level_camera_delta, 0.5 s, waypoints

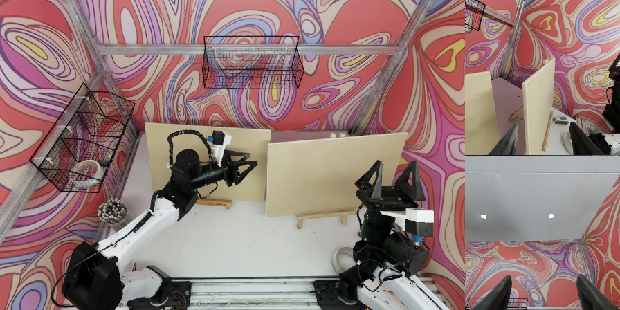R 337 390 286, 1 -89 46, 100 1 0, 69. L 44 531 418, 93 -5 36, 31 -41 -86, 53. Camera 879, -1 77 64, 100 1 0

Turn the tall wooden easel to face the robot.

R500500500500500500501 L496491496503497500501
